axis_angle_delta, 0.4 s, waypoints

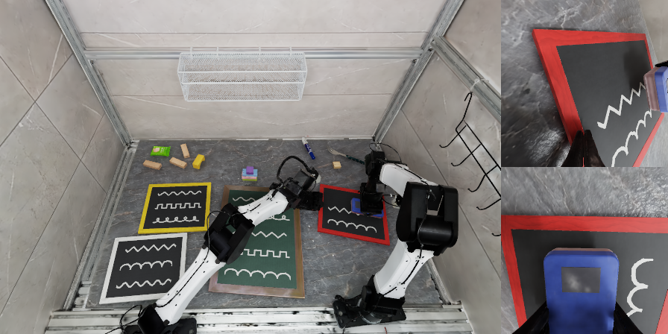R 323 -419 50, 1 -18 -98, -95 30 -7, 55. L 368 -259 21, 10 -74 -66, -51 -61 61, 0. Camera -111 69 898, 62 -7 -78, -11 -99 1

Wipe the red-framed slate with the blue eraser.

right position: 0.0 -0.3 -0.4; rotation: 0.05 0.96 -0.29 0.5; gripper: 3.8
left position: -0.4 0.5 -1.3; rotation: 0.86 0.49 0.16 2.5
